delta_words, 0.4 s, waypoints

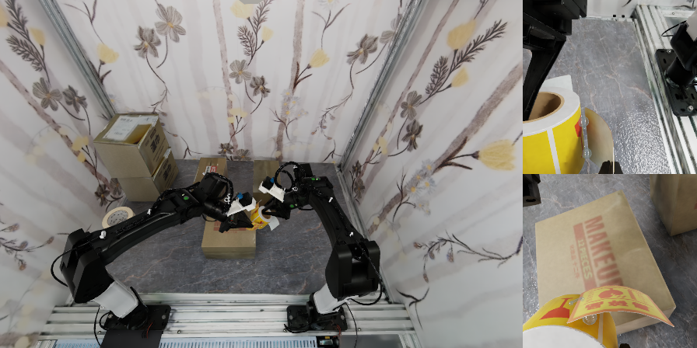R 37 655 410, -79 61 3, 22 24 95, 19. L -19 639 339, 84 51 -15, -9 -15 -98, 0. Camera 883, 2 75 67, 100 -3 0

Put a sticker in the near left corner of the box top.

R right 112 down 42 away 34 tipnear 4 cw 26 tipright 11 close 19 L left 63 down 1 near 6 tipnear 20 ccw 17 tipleft 4
